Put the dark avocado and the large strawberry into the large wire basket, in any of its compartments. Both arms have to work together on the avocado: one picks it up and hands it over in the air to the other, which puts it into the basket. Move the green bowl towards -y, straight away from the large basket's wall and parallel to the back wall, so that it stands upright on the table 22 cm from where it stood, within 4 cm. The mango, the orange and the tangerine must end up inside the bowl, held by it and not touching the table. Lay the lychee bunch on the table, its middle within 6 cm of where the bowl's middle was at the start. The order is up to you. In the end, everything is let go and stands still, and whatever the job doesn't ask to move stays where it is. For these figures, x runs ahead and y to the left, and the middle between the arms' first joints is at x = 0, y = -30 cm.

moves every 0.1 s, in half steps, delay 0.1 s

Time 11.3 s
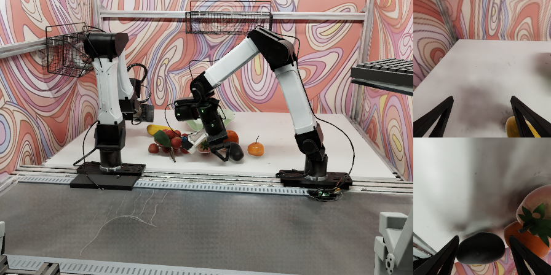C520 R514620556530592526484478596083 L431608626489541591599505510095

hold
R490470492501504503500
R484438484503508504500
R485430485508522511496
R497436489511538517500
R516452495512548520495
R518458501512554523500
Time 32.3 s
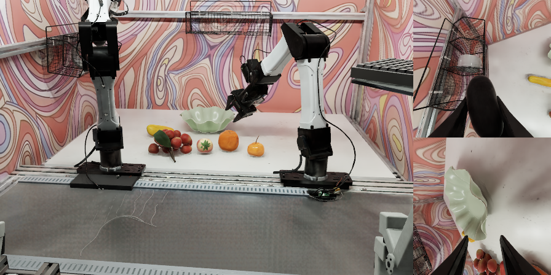C520 R522604618450570552549572450052 L407530599470559575586550496044

L463474475480496512490
L470480476482496508490
L480488475483498506490
L485492478485498506490
L488500484487498502490
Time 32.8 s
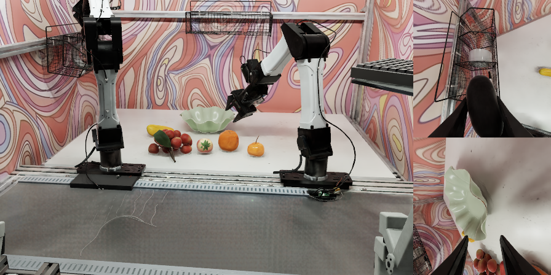C520 R522604618450570552549572450052 L400524597462561569583556495044

L490506490488500500490
L487508495490498501490
L488506498493500501490
L489504499493500501490
L492502498
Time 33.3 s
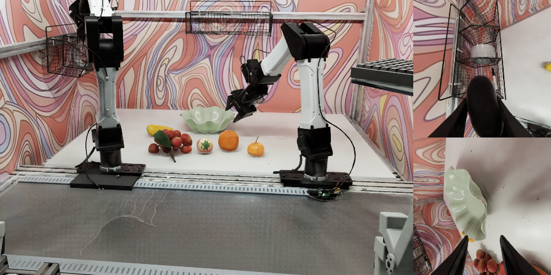C520 R522604618450570552549572450052 L396525597460564566581558494043

hold
L502500496
L505498496
L506498497
L506498497
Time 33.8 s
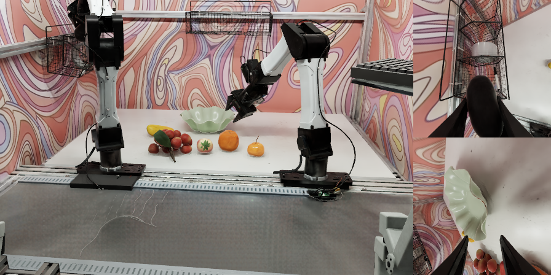C520 R522604618450570552549572450052 L395525597459564565581559493043

L506498497
L506498497
L506500497
L504504497
L503504499
hold
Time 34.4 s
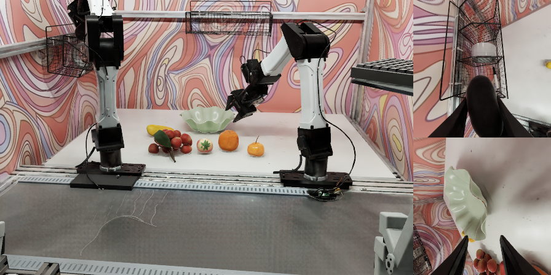C520 R522604618450570552549572450052 L396525597460565565581558492043

hold
hold
hold
hold
R487514511500502500500 L491520516493500496490
R473528524 L484540530483502493490
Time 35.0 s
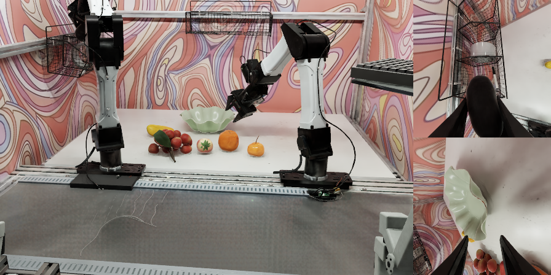C520 R522604618450570552549572450052 L396525597461565565582557492043

R466536532500504500500 L475560546480504491490
R464532528 L472568551481506494490
R473512519503504504500 L483548532488506498490
R481500517503504506500 L485542531495506502490
R485498515503504506500 L483536534
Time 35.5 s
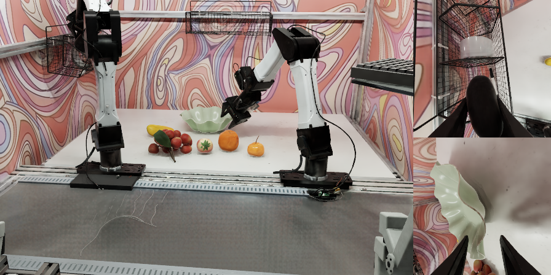C520 R518612622452571551550570449052 L392536604465575557585551485043

R486500513502504505500 L482536533
R489500508 L483530532503504504490
R491498504 L483524532504504505490
R492494502 L485522528503504504490
R490494501 L485522526502504505490
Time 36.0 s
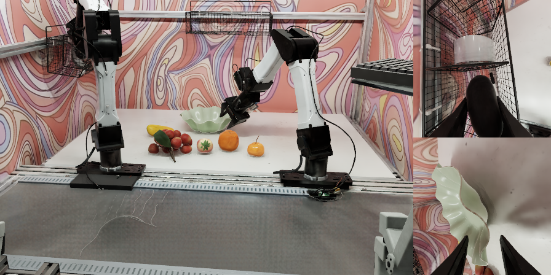C520 R517612624451570552549571449052 L390542608466575557585551485043

R491496500 L487516520
R491496500 L489518517
R493498501 L489518517
L489522517
L489524517
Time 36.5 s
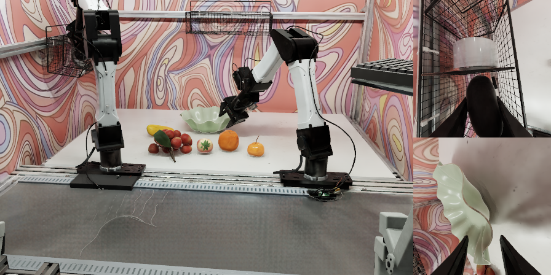C520 R516612624451570552547572449052 L388543611465574558585551485043

L491520513
L491514511
L493510508499504502515
L494510506499504502515
L496510507499504502513
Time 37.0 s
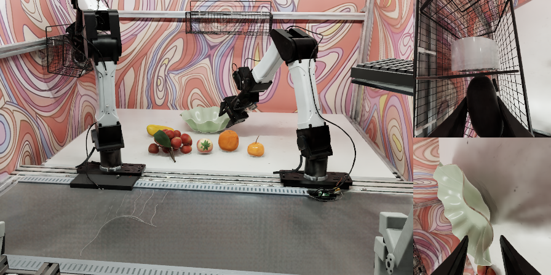C520 R516612624451570552547572449052 L387545612465574558585551486056

L497508505
L498510504
L498508504
L499506502
hold
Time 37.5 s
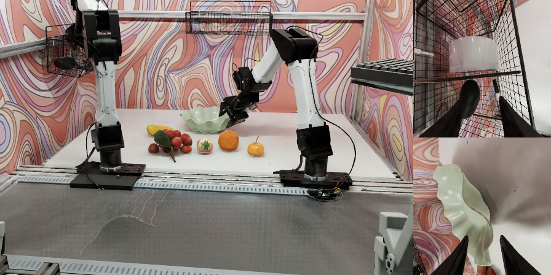C520 R516612624451570552547572449052 L387546613466574558584552484057

hold
hold
hold
hold
hold
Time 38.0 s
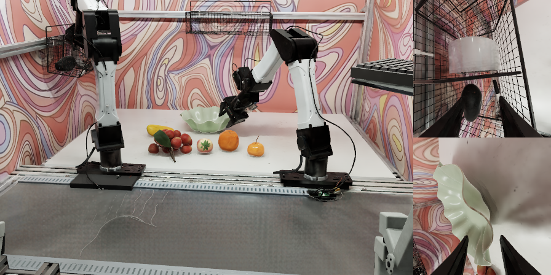C520 R516612624451570552547572449052 L387546613466574558584552484057

hold
hold
hold
hold
R500500500500500500460
R500500500500500500460
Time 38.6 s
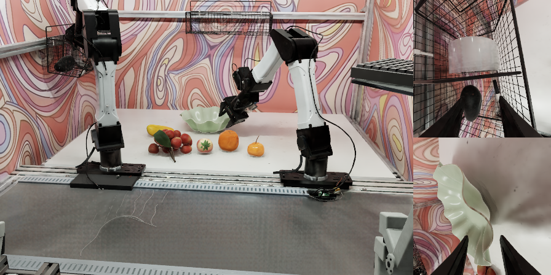C520 R516612624451570552547572449034 L387546613466574558584552484057

R500500500500500500466
R500500500501500498486
R500498500501500498494
R500498500500500500494
R503500499500500500494
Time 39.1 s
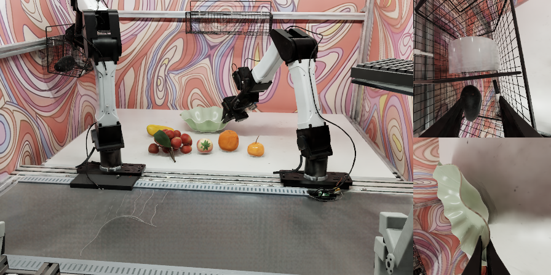C520 R516612624451570553547572449007 L387546613466574558584552484057

R520484497500504500494 L510476482502498501500
R540470494500506500494 L519454465504498502500
R543466492500508500494 L523446458
R553468486500510500494 L530424446509498505500
R559472485502512501494 L535416437511498506500
R561478481502512501494 L538414432511498506500
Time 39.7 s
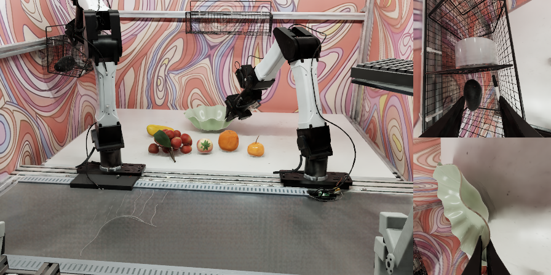C520 R521610623454570554546571446007 L390539607465572560583553485057

R547480485502510501494 L530434446507498504500
R553478486504512502494 L531440444509498505500
R563476485504514502494 L532442442511498504500
R559478485504514502494 L527450451511498506500
R564474487505516503494 L519458465509498505500
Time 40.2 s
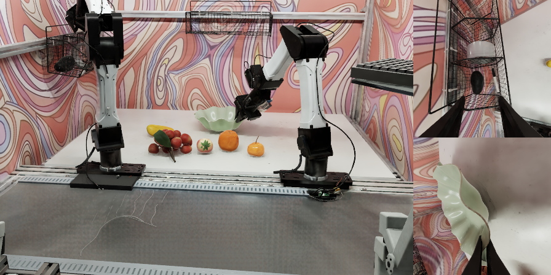C520 R532609621459572556543570442007 L395527599463566565582557489057

R568476485505518503494 L512476479505498503500
R581480478504522505494 L504490489
R587480479504524505494 L503492490
R585480483506524506494 L502492492
R579480484507524504494 L504492493
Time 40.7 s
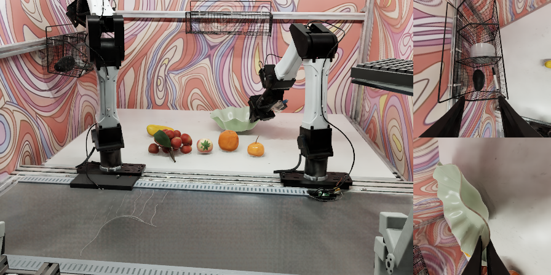C520 R546609617466572560536569437007 L396525597462565566581557490057

R556482490507518504494 L504490493
R549482490509518505494 L503490495
R545482493509516505494 L500490496
R549484490509518505494 L500496496
R540482497509514505494 L501496498
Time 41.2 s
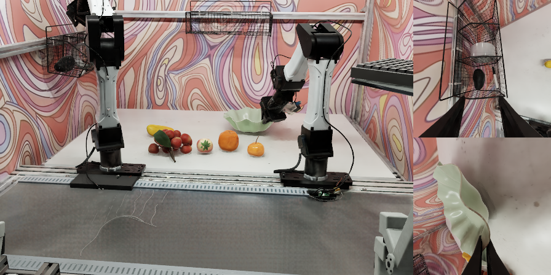C520 R556609614473573563530569433007 L396525596461565566581558491057

R533484498509512505494
R526488498509510505494
R524490497509510505494
R523490496509510505494
R519492499509508505494
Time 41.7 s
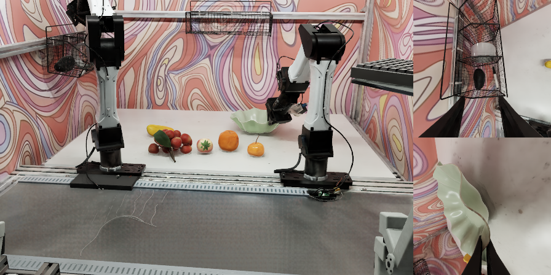C520 R560610613475572565526569433007 L396524596461564566581558491057

R514498499507506504494
R512502500507506504494
R509500500507506504494
R509500500505504503494
R509498500504504505494
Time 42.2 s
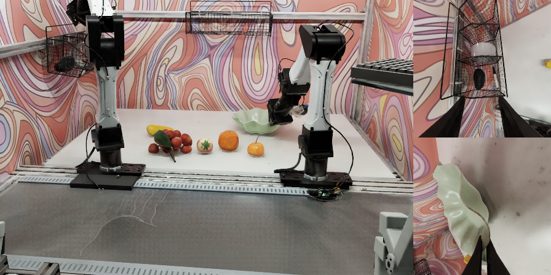C520 R561611613476571566526570434007 L396524596461564566581558491057

R509498500504504505494
R507498499503504504540
R507498499504504502540
R506500497502504501531
R506504494499504502505
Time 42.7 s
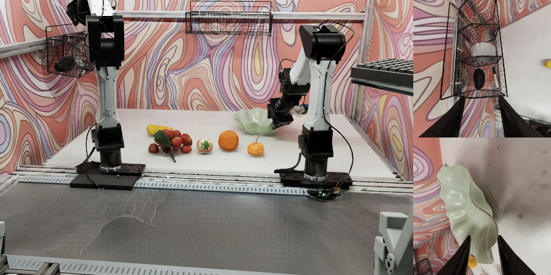C520 R561610614476569568524572435047 L396524596461564566581558491057

R502504492
R500500496
R500498496
R499498497
hold
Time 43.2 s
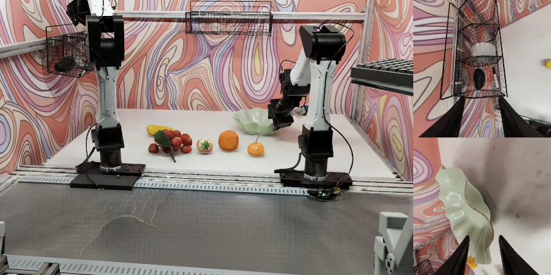C520 R562611614477569568523572435049 L396524596461564566581558491057

hold
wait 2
R507476472
R515450449498498499500
R496438441502484492500
R475446445502470483500
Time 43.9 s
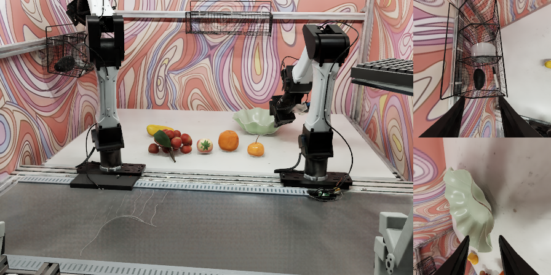C520 R563602609477566572522575438049 L396524596461564566581558491057

R447482459498458474500
R429504472496450470500
R423502487501448469500
R426490502508448468500
R425486507511450467500
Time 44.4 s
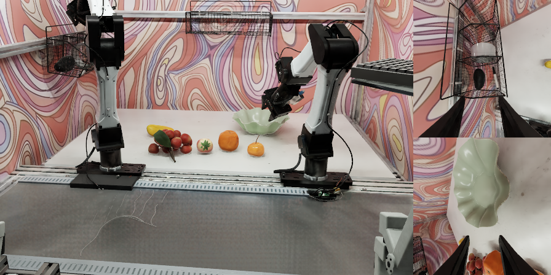C520 R552598604468568566548572449049 L396524596461564566581558491057

R425488507514450467500
R425490507514450467500
R427492508514450467500
R426494509514450467500
R424494509517450466500
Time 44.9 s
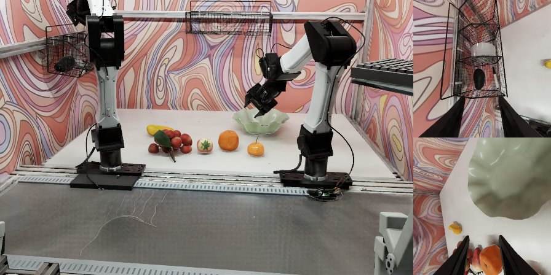C520 R536596604459569560572565474049 L396524596461564566581558491057

R423498508517450466500
R421498507517450466500
R420500508517452466505
R420502508518452467505
R421504507518452467500
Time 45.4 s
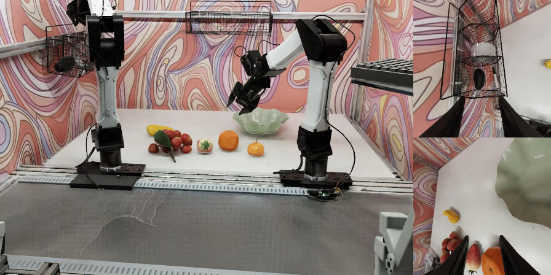C520 R520595604454570554585552505053 L396524596461564566581558491057

R421506507517450466500
R419508506517450466500
R417510505517450466500
R418516503517450466507
R418518503517452466507
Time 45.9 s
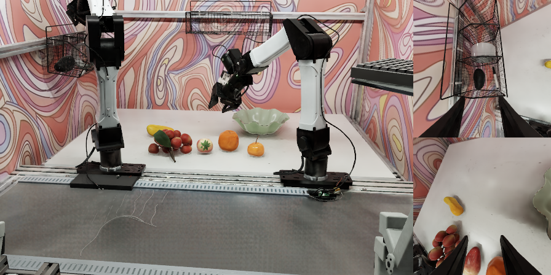C520 R504595605451573547587535535056 L396524596461564566581558491057

R419522501517452466507
R418522500515452465500
R419524498515450465505
R420528499515450465500
R422532496513452464506
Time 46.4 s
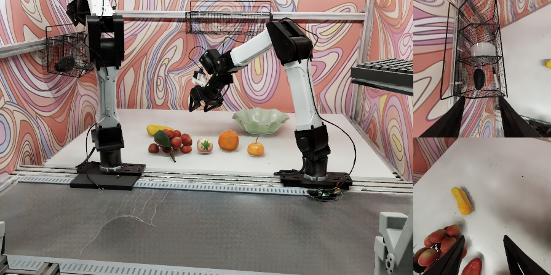C520 R487597606451577541577516562066 L396524596461564566581558491057

R422536496513452464500
R423538494511452463506
R429540493511454463500
R455536491508466470500
R465540490504470472500
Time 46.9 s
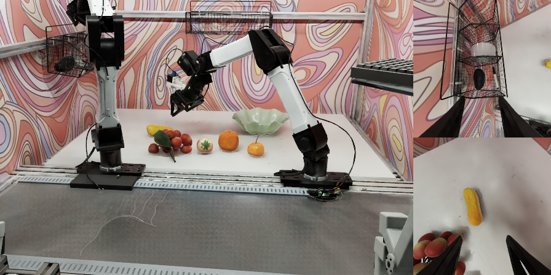C520 R472601607454581536559498581073 L396524596461564566581558491057

R471540491503474474500
R465538497503476479500
R470538492502478480500
R480542491500484484500
R485540494499488486500
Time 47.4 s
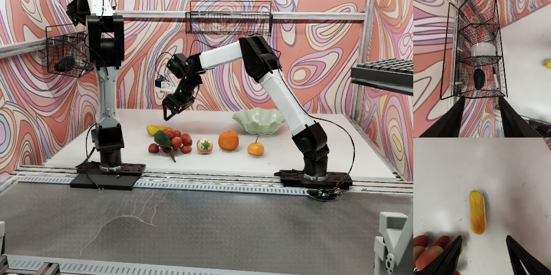C520 R466604608457584533548490587073 L396524596461564566581558491057

R489538496497492489500
R486536497498494492500
R487536495498494492500
R487536495498494492500
R486532497499494493500
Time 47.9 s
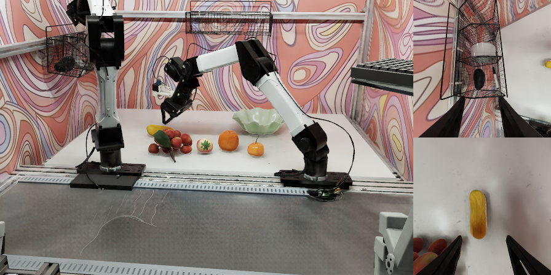C520 R465607609458585533546489588073 L396524596461564566581558491057

R489528494498494495500
R490524492498496495500
R490520492498496495500
R490520492498496495500
R490520492498496495500
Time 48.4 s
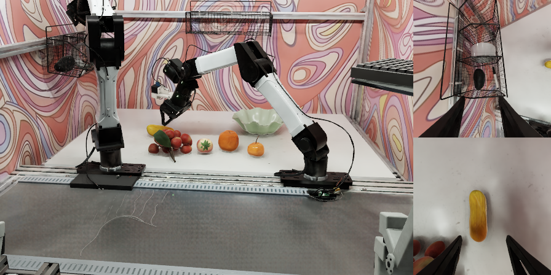C520 R464608609458585533546489588073 L396524596461564566581558491057

R493522492498496495500
R496522491497496494500
R499514493
R501504498
hold
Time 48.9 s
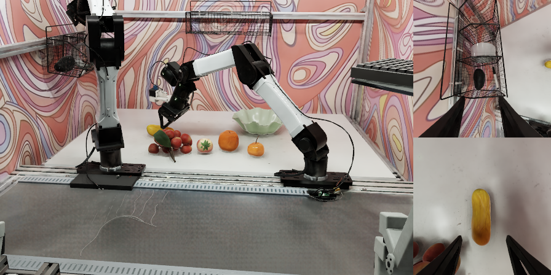C520 R463611608460586531544488589073 L396524596461564566581558491057

hold
hold
hold
hold
R484516509502498501500
R473532515
